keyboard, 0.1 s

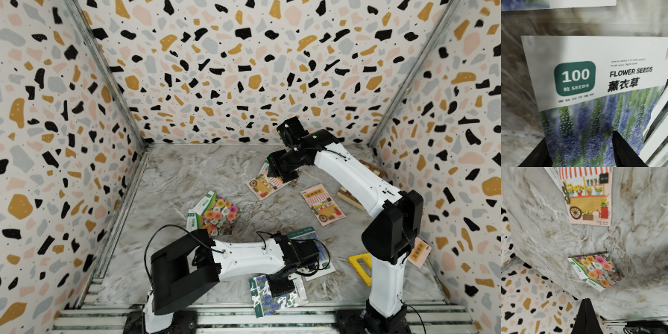R 78 595 461, -43 87 24, 41 42 -81, 0. L 93 767 167, 4 100 -3, 27 -4 -96, 53. Camera 795, 1 77 64, 100 -1 0

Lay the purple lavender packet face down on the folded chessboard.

L> d1 r5 s1 x18
